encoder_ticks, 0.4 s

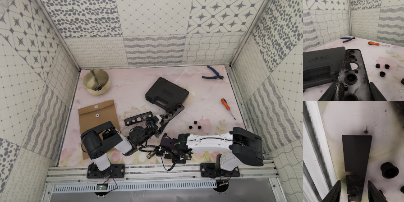R joints 74 87 46 -49 1 -14, 65 -83 23, 0 0 -100, 100 -4 0, 41. L joints -56 98 17 77 -7 4, 238 -9 129, 65 -76 -7, -76 -65 -5, 49. Camera -139 38 977, 51 2 -86, -1 -100 -2
2892,3037,2572,1495,2058,1887,41,1411,3165,2246,2924,1972,2094,49

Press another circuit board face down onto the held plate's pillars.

2893,3045,2580,1494,2063,1896,42,1411,3165,2246,2924,1972,2094,25
